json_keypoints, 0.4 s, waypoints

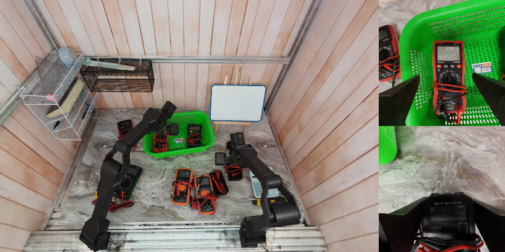R 336 -280 64, 41 -1 -91, -2 -100 0, 60. L 479 91 121, 41 16 -90, 4 -99 -16, 85. Camera -116 -59 907, 63 -1 -78, -1 -100 0
{"right": {"points": [286.7, -278.8, 173.6, 336.6, -239.6, 64.2, 335.0, -319.5, 64.0]}, "left": {"points": [429.7, 71.3, 228.5, 480.8, 38.6, 112.3, 476.6, 142.7, 129.1]}}

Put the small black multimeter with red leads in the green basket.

{"right": {"points": [286.8, -278.6, 184.7, 336.7, -259.8, 75.4, 335.9, -299.3, 75.4]}, "left": {"points": [429.3, 73.2, 232.2, 481.0, 39.4, 116.4, 476.5, 144.1, 132.4]}}
